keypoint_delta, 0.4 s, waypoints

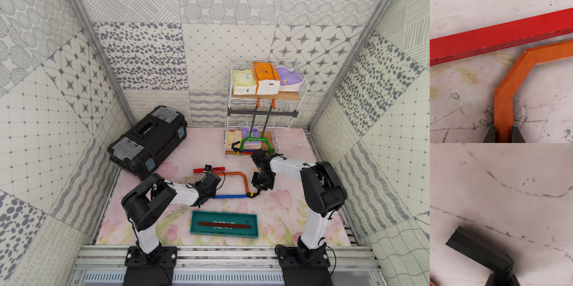R 239 878 418, 0 100 0, 94 0 -34, 13. L -29 879 433, 8 77 63, 99 1 -14, 15. Camera 894, 1 78 63, 100 -1 0

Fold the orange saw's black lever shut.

R488500515512500492491500513 L502500500483500502513500498
